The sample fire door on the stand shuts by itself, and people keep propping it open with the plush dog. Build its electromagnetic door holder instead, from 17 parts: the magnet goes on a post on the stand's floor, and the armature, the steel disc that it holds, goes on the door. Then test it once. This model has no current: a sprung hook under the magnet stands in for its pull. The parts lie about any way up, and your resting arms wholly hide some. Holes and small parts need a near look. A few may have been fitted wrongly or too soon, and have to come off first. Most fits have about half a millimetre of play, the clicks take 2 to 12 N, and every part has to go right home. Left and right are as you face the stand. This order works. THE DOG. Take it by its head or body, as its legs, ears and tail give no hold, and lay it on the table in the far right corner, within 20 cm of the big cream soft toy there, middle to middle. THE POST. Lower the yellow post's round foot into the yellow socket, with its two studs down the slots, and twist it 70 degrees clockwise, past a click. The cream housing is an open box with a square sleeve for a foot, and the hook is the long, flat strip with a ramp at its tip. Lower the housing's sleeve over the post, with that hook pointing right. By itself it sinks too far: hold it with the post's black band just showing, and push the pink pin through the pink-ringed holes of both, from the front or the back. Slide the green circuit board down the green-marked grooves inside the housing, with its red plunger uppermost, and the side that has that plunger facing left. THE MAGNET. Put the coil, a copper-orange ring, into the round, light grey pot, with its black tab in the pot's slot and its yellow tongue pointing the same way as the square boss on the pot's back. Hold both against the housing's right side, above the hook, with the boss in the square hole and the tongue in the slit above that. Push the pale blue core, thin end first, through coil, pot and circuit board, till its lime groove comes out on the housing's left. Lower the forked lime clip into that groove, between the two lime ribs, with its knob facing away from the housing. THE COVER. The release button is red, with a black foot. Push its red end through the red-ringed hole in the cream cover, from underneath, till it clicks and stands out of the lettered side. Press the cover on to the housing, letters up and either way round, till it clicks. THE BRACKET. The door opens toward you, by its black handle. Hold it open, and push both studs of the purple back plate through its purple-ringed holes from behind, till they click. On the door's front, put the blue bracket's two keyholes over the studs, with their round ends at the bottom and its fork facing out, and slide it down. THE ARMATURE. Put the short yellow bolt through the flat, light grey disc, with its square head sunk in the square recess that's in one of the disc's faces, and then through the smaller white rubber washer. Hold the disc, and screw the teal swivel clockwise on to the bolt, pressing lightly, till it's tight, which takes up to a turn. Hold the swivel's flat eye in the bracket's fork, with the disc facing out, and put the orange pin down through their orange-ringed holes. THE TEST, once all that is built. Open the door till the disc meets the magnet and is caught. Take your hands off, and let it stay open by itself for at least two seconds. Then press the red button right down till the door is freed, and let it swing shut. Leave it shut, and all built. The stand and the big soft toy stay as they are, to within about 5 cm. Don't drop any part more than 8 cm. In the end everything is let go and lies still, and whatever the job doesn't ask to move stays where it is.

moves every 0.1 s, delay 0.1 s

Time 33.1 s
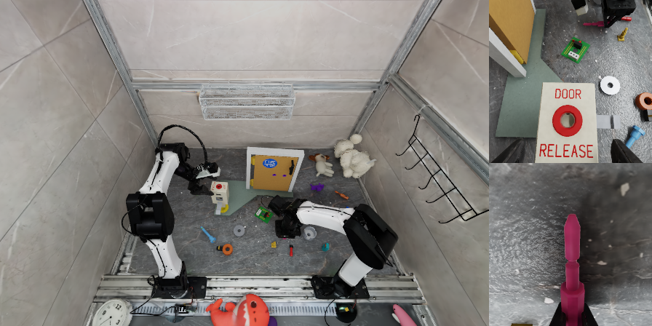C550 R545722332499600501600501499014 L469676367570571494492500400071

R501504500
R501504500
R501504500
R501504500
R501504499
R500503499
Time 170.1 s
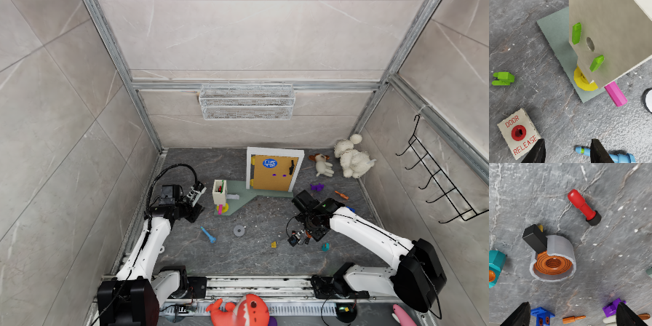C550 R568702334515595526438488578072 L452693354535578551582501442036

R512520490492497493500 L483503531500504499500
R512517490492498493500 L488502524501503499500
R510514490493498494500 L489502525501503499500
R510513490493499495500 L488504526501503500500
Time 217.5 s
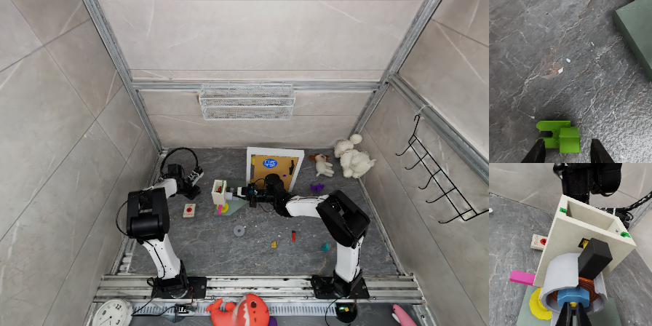C550 R488687364404522518508461592007 L439718389529586542582500443036

R500497500 L501511504
R500498500 L501513501
L501513500498499501500
L501514498
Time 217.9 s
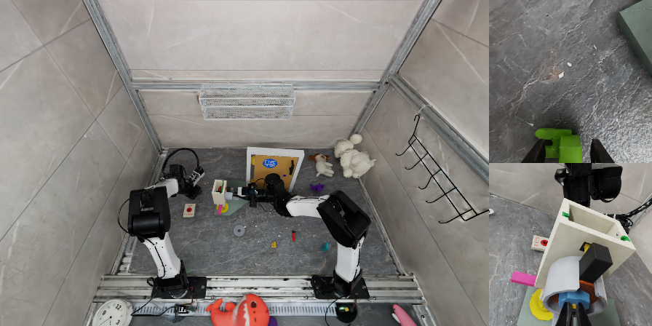C550 R489687364404522518508461592007 L440720390529586543582501443036

L501514497
L500512497
L499510498
L499509498
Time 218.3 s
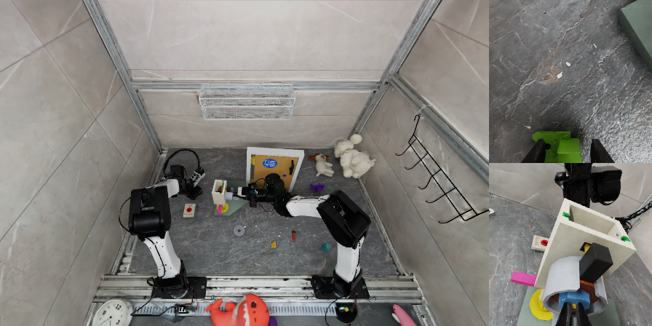C550 R489687364404522518508460591007 L440721390529586543582501443036

L499509497
L499509497
L500508497
L500505498
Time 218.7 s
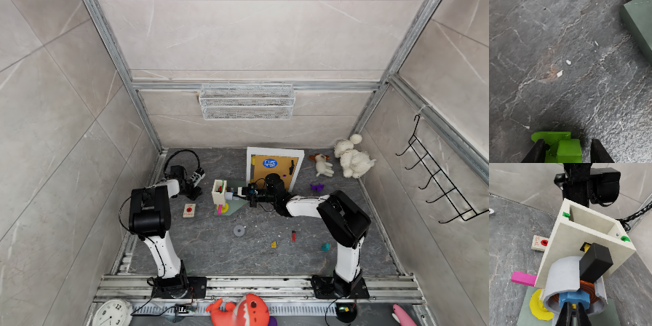C550 R489687364404522518508460591007 L440722390528586542583501444036

hold
hold
hold
L500499500499500499464
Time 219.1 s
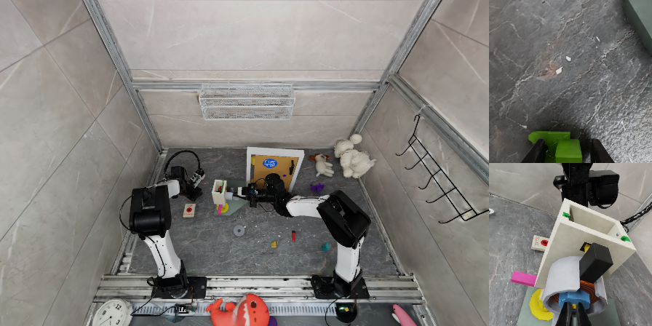C550 R489687364404522518508460591007 L440723390528587542583501444036

L500499500499500499464
L500502498498500500482
L500502497498500500484
L499501498498500500484
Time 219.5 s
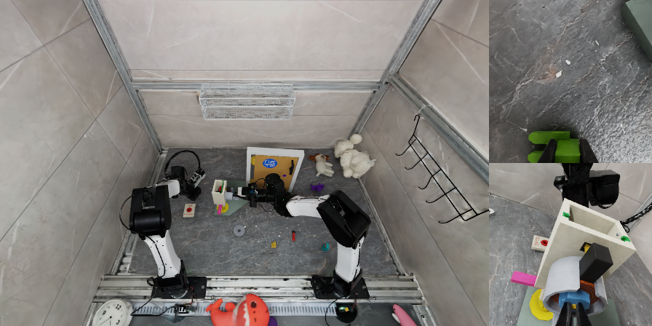C550 R489687364404522518508460591007 L440723390528586542583501444017

L499501498498500500484
L500501498
hold
hold
hold
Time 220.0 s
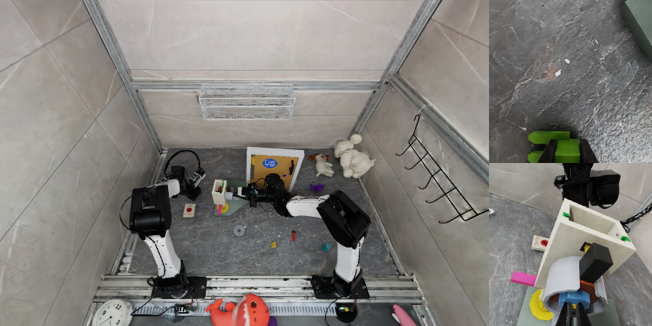C550 R489687364404522518508460591007 L440723390528586542583500444017

hold
hold
R510499498501499500500 L500494494498500500490
R519498496502497501500 L501487490496501500490
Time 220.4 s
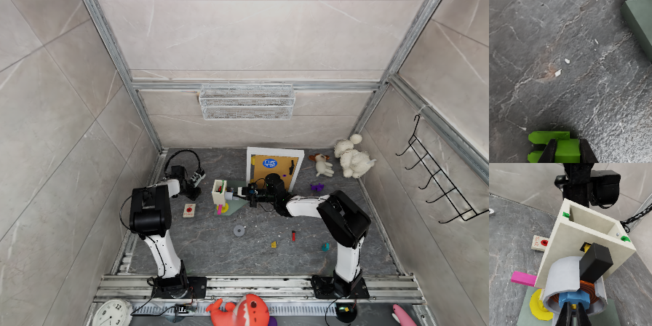C550 R489686364404522518508460591007 L440723390528587541583500444017

R525498496502498500500 L497478486497503499490
R525500496501499500500 L493469484500506498490
R518501496500500500500 L488467475502508498490
R514504495498500499500 L484466471504508497490
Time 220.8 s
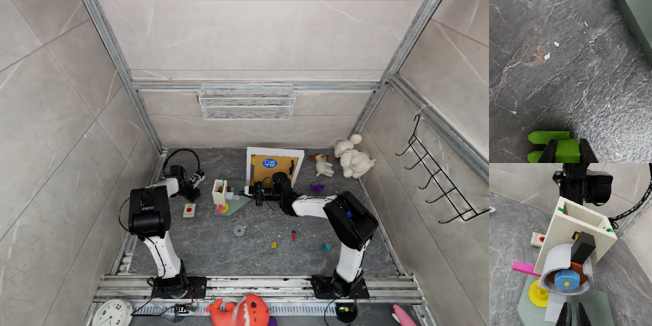C550 R496685365404521518508459591007 L439721385529589534582495442017

R510505496 L488470472505508497490
R507505496 L494476465505509497490
R505506496 L498478461505509497490
R503509496 L499479464506508497490
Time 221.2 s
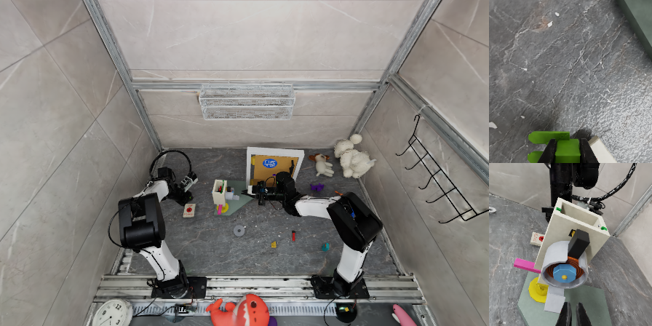C550 R498683365404520518509459591007 L433715375531589533579495439017

R503509496 L504479464507507498490
R503509496 L510482464507507498490
R503509496 L514486465506506497490
R503507497 L518489467505505498490
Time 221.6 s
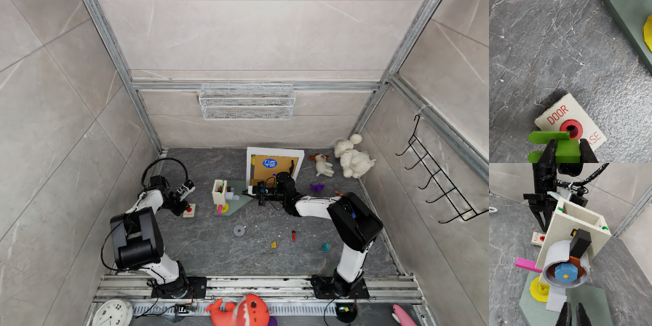C550 R498684364404520518508459591007 L433712362532589532577495436017

R502505498 L522493468504503498490
R501502499 L524495469503503499490
L528497471504502499490
L531498473506501500490
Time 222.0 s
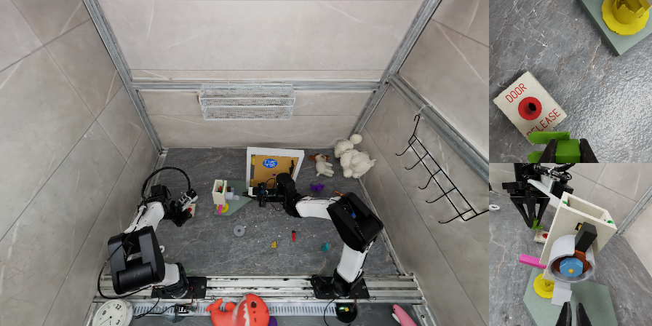C550 R499685364404522518508460591007 L438711351534589531575495434017

L524499480506500500490
L522499487507499500490
L520499493507499500490
L521502493507499500490
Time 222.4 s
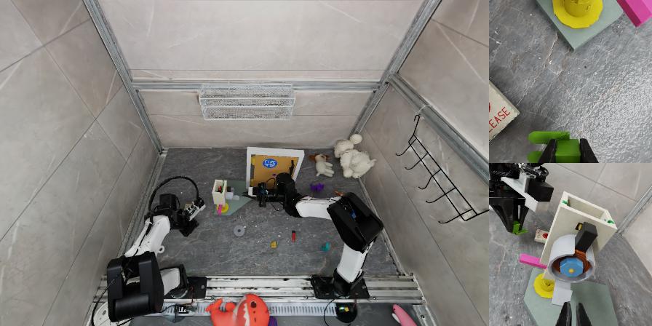C550 R499685364404522518508460591007 L447713341535589531572496431017

L516499497507499500490
L510501503507499499490
L507503506507499499490
L507506506507500499490
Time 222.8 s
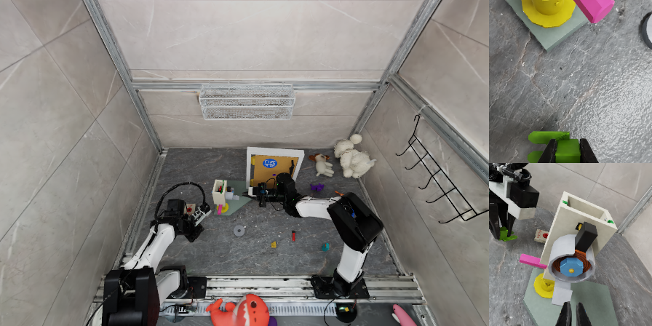C550 R499685364404522518508460591007 L453715337535589531571496430017

L508505506507501499490
L506501508507501500490
L503500509507500500490
L501502509506500499490
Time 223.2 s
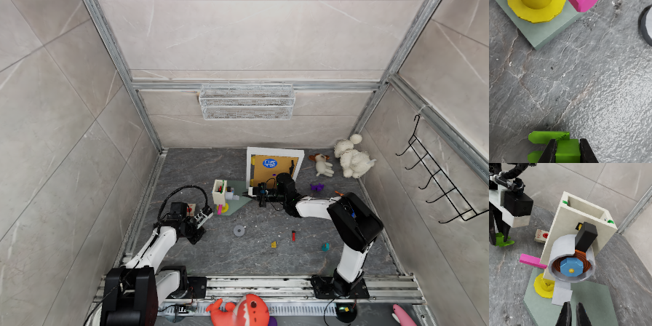C550 R499685363404522518508460591007 L454717336535588531570497429017

L501505508505500499490
L501506508505500499490
L502502508506501499490
L502498509507500499490
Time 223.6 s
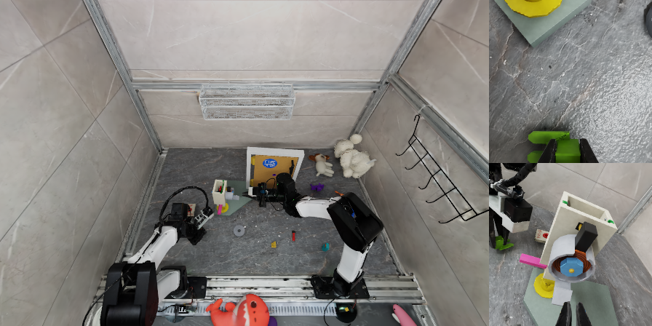C550 R499685363404522518508460591007 L454720336535589530570496429017

L502496509507500499490
L502496508506500499490
L501496508506500499490
L501496507506500499490
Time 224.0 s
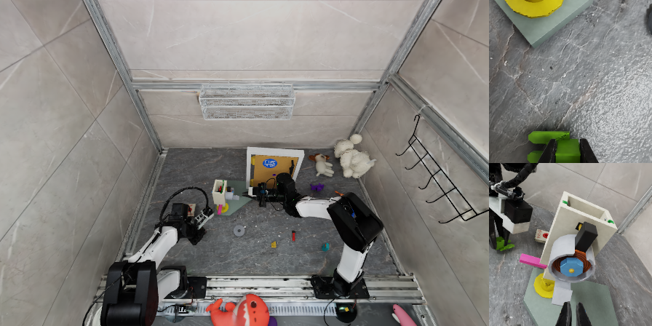C550 R499685363404522518508460591007 L454720337535589531570497429017

L501496507505500499490
L502496505504500499490
L502496504
L502498502
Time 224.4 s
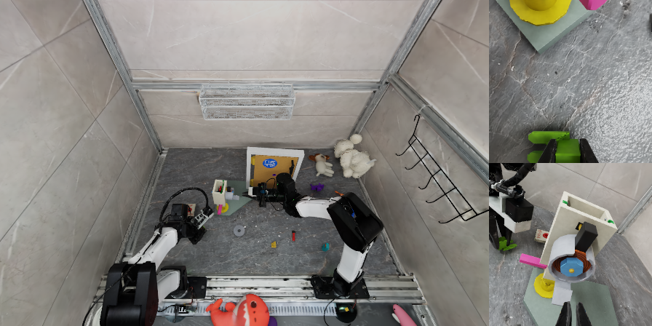C550 R499685363404522518508460591007 L454720338535587534570500429017

hold
hold
hold
hold
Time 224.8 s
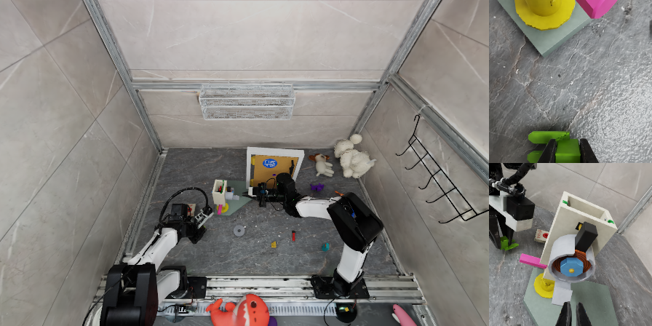C550 R499685363404522518508460591007 L455719339535587536571500429017

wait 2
L500502499501501499490
L499504499502500498490
L498506499503500497490
L498506501504500497490
L498504504504501498490
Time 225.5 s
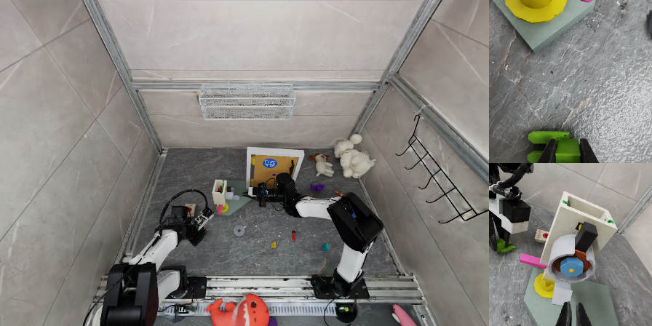C550 R499685363404522518508460591007 L455721337537586535571498430017

L499503505504501499490
L499502505503501500490
L499501504
L499500503
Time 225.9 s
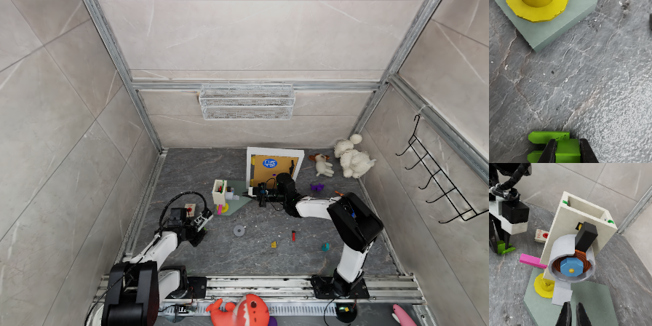C550 R499685363404522518508460591007 L455722338539584537571498430017

L499500503
L499500502
L499501501
L499500501
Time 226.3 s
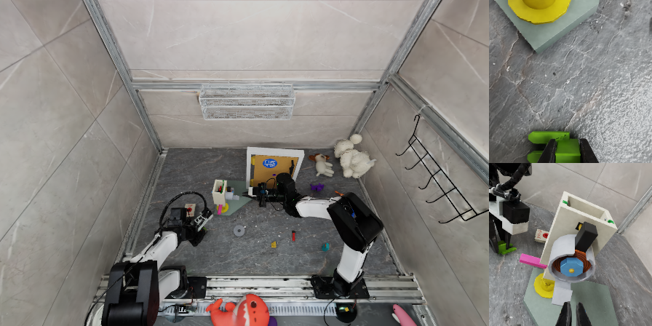C550 R499685363404522518508460591007 L455722338539584538571499430017

hold
hold
hold
L499500501501500500528
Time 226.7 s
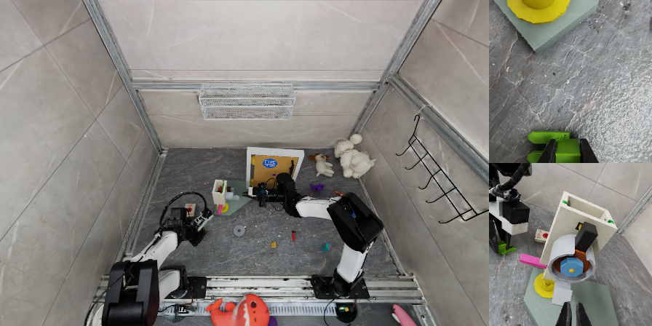C550 R499685363404522518508460591007 L455722338539584538571499429017

L499500501501500500528
L499500500500500500523
hold
hold
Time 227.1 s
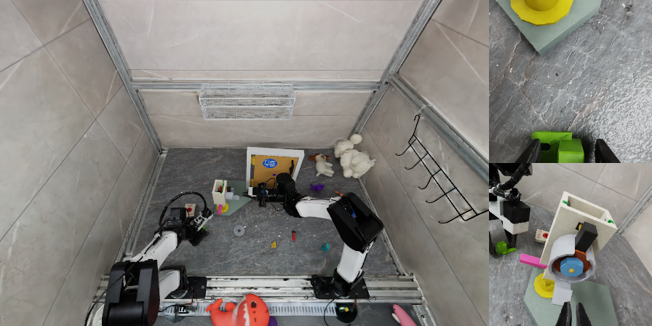C550 R499685363404522518508460591007 L455722339538584539571500429044

hold
L499493492498501499500
L497486486496502499500
L492477486497500499500
L490469490498499500500
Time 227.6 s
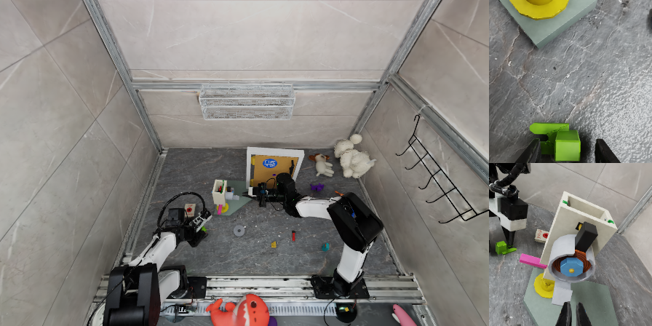C550 R499685363404522518508460591007 L453721337539584538571499429044

L485467501499491500490
L482467509498485501490
L482469519499479500494
L482469527501474500500
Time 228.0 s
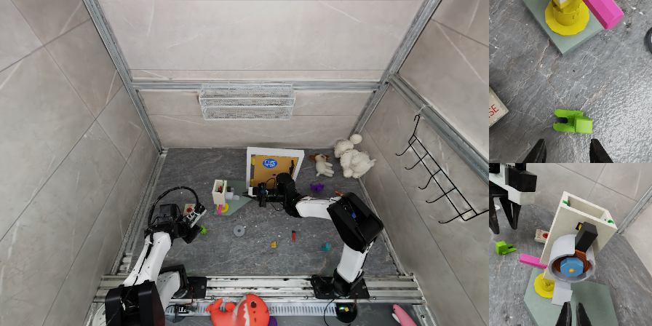C550 R499685363404522518508460591007 L449710339536583543576501435035

L483471528502471500500
L484472528503469501500
L485472528505468501500
L484471527507467501500
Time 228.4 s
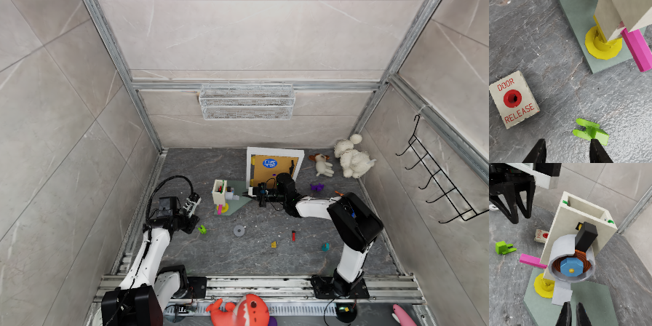C550 R499685363404522518508460591007 L446703346526583550589500454035

L484472525509465501500
L484472523510465501500
L487473519511465501500
L487473517512464501500
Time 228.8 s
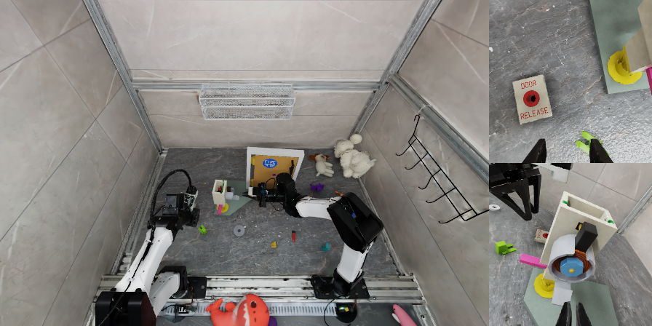C550 R499685363404522518508460591007 L445699350512582556598501478035

L489479511512463501500
L488484506511462501500
L489489500511461501500
L488495494510461502500
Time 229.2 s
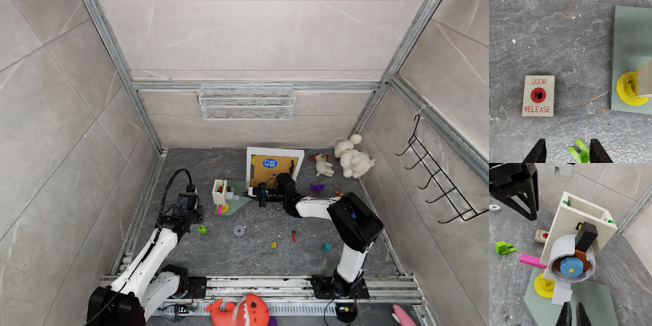C550 R499685363404522518508460591007 L446698351496579561600502504035

L491499488510461502500
L491502483509460502500
L495503479510461501500
L497502477511461501500
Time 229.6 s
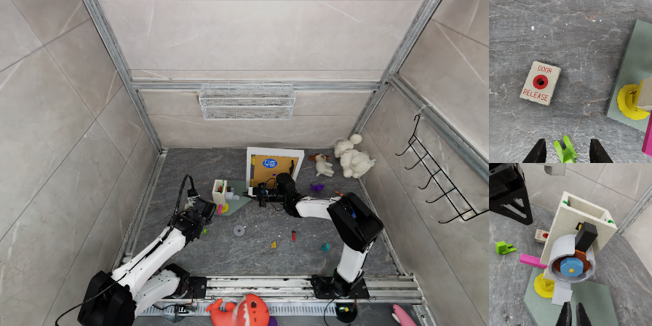C550 R499685363404522518508460591007 L450699347480577561595500531035

L501502475512463501500
L504502474513464501500
L496498482513472502500
L497500483511476502500
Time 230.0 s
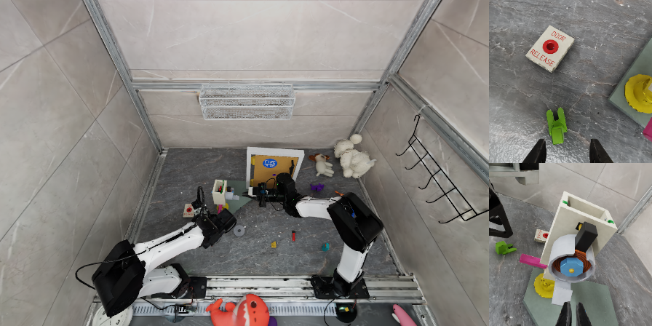C550 R499685363404522518508460591007 L457705338465576555583498555035

L499501484509480502500
L505505483507484504500
L501501488506489505500
L493502494505492505500
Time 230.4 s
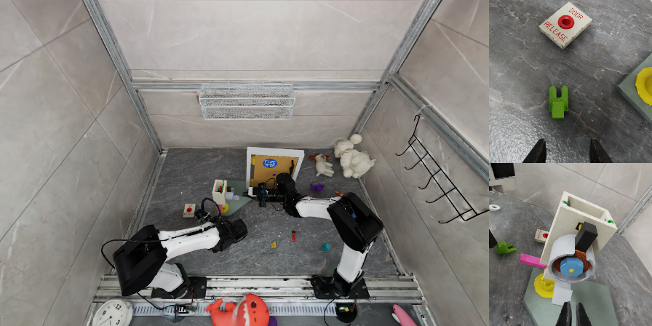C550 R499685363404522518508460591007 L461710333458575551573495568035

L490503499504496506500
L489507500502499508500
L490509500501500508500
L490504500502501508500
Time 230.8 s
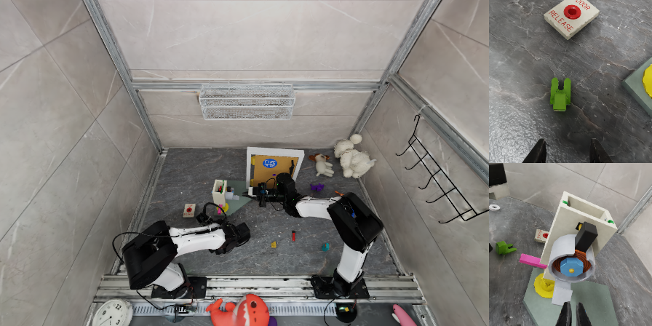C550 R499685363404522518508460591007 L461713332456575550571495571035

L489501502502501507500
L486500503502500507500
L483500504501500508500
L482500504501501509500
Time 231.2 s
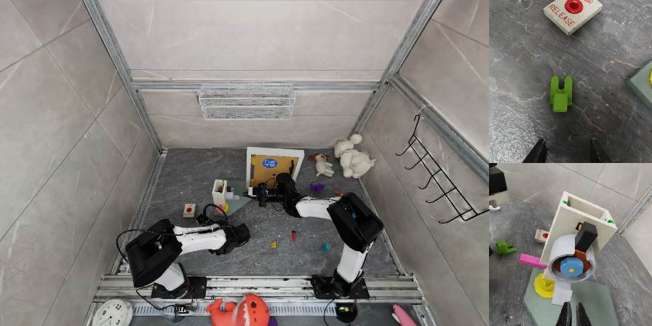C550 R499685363404522518508460591007 L461716332456575549570494571035

L483500504500502509500
L485499503501502509500
L487497502501502509500
L489496501501502509500
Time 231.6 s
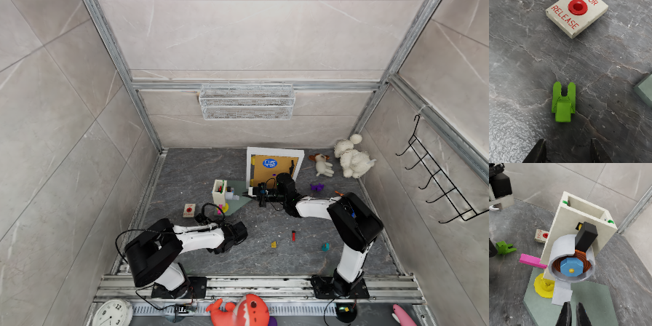C550 R499685363404522518508460591007 L459717333455575548570495572035

L488495500501502509500
L488495500502501509500
L488494500502501508500
L488494500502501508500
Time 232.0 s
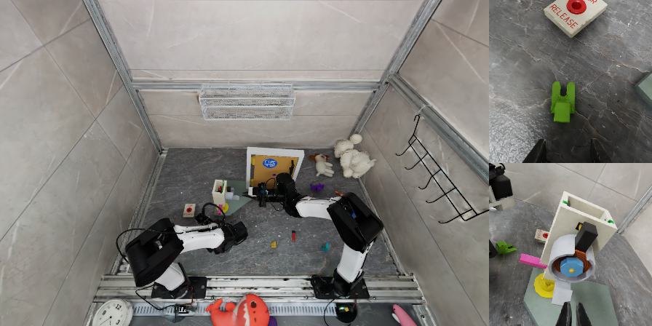C550 R499685363404522518508460591007 L459717333455575549570496571035

L490494500501501507500
L493495500501501505500
L496497500501500503500
L498498500
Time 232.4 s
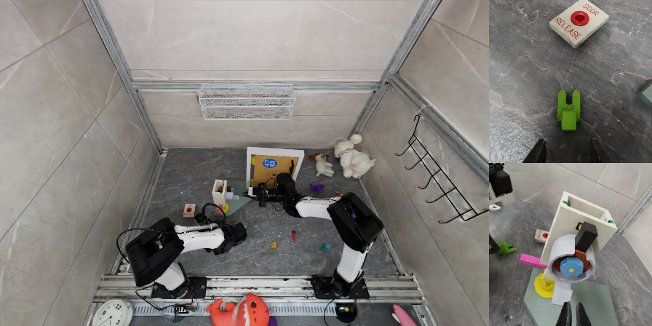C550 R499685363404522518508460591007 L457716333451572550571499570035

hold
hold
hold
hold
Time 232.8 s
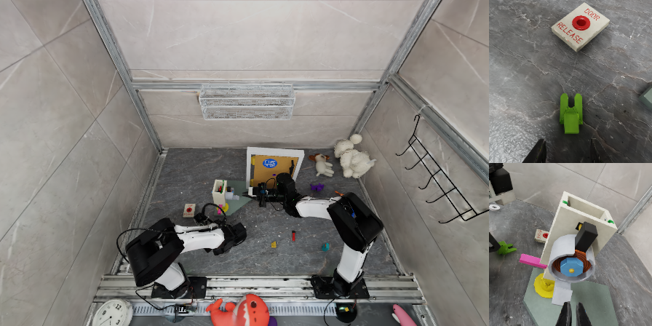C550 R499685363404522518508460591007 L456716333450571550571500570035

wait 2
L502502502
L502504504500501499500
L501506505
L501507507
L500508508
L500509508
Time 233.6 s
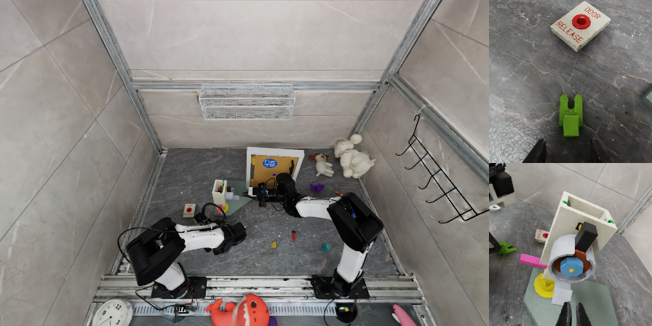C550 R499685363404522518508460591007 L455717334450571550571500570035

L499508509
L499508509502502498500
L499508509502502498500
L499507509502502498500
